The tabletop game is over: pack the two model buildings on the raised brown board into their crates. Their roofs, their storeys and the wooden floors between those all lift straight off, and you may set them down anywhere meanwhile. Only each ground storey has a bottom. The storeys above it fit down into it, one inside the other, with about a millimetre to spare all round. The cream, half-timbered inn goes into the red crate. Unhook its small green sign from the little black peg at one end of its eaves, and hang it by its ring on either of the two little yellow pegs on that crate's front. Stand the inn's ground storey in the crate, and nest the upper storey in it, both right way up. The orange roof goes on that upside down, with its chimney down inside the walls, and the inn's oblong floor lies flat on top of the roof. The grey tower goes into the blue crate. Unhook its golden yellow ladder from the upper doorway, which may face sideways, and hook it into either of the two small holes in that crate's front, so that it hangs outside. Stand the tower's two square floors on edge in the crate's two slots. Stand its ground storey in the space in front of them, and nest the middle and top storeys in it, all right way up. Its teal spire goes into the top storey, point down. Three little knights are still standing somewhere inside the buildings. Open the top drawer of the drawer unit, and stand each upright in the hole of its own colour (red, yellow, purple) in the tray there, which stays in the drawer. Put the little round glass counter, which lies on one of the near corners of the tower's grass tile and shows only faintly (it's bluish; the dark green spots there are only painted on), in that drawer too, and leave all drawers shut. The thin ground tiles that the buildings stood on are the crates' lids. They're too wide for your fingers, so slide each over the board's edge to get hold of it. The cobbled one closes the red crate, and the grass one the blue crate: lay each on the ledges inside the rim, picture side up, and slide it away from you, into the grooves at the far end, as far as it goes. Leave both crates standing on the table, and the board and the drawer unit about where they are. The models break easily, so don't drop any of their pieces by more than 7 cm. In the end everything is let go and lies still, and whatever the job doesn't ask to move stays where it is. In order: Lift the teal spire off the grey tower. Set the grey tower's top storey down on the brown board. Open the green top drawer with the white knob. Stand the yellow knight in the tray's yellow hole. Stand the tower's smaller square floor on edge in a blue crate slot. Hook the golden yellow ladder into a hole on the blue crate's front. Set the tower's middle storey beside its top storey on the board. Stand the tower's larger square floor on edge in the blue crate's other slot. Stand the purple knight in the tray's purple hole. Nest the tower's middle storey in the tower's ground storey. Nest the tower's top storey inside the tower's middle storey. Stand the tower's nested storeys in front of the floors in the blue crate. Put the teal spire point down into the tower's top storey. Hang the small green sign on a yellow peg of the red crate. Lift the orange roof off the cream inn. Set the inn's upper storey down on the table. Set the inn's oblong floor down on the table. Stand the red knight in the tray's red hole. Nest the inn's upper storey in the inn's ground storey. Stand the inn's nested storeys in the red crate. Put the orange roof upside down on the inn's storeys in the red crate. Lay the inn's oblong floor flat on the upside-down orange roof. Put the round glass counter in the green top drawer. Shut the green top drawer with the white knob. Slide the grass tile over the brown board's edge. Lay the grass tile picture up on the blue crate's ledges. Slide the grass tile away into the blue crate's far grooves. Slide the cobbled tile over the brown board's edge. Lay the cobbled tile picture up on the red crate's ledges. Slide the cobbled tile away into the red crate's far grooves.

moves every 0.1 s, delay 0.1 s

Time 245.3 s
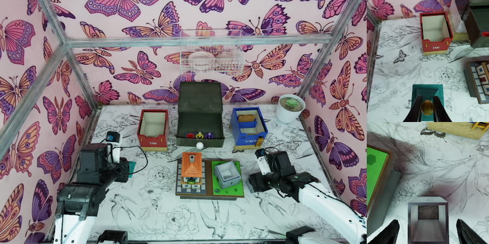C551 R573708343485587547596500530075 L446660338509566575599500488013

R499504502
hold
hold
hold
R501502499
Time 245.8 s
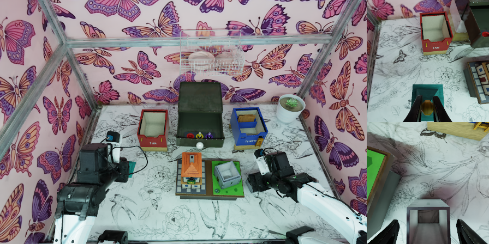C551 R573709344485586548596500530075 L446660338509566575599500488013

R501502499
hold
hold
hold
hold
R500500500499500500475
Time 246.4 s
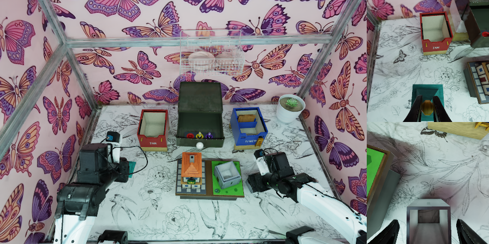C551 R573710344485587548595500530075 L446660338509566575599500488013

R500500500499500500475
R500499500500500500487
R500499500500500500495
R500499500500500500495
R500499500500500500495
R500499500500500500505
hold
R501497498
R502495496
R503484491498501499500
